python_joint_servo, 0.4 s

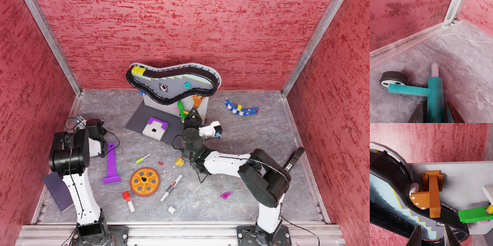R joints 48 108 59 47 54 92, 425 -42 231, 99 -11 0, 0 1 -100, 25. L joints 10 122 52 38 -22 -31, 480 450 21, 73 49 -48, 66 -70 27, 29. Camera -132 21 962, 57 -3 -82, -1 -100 3
right.servo_j([0.837, 1.890, 1.036, 0.829, 0.944, 1.608])
right.gripper.move(0.025)
left.servo_j([0.180, 2.131, 0.911, 0.670, -0.381, -0.540])
left.gripper.move(0.029)

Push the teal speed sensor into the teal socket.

left.servo_j([0.180, 2.130, 0.907, 0.672, -0.365, -0.539])
left.gripper.move(0.030)
